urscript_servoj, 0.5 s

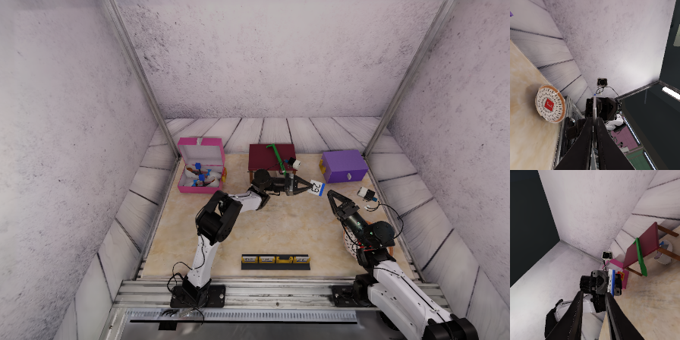R joints 9 42 12 46 -26 73, 271 -190 285, 80 55 24, 41 -20 -89, 29. L joints -36 124 79 68 64 -92, 327 -124 261, -21 -97 16, -30 22 93, 2. Camera -139 71 902, 65 2 -76, 0 -100 -2
servoj([0.1644, 0.7397, 0.2018, 0.8028, -0.4497, 1.2807]) # right
rq_move(177) # right
servoj([-0.6353, 2.1666, 1.3722, 1.1951, 1.1147, -1.5972]) # left
rq_move(249) # left

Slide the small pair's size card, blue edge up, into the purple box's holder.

servoj([0.1625, 0.7379, 0.1947, 0.6924, -0.4513, 1.2801]) # right
rq_move(175) # right
servoj([-0.6343, 2.1711, 1.3733, 1.1934, 1.1158, -1.5972]) # left
rq_move(255) # left
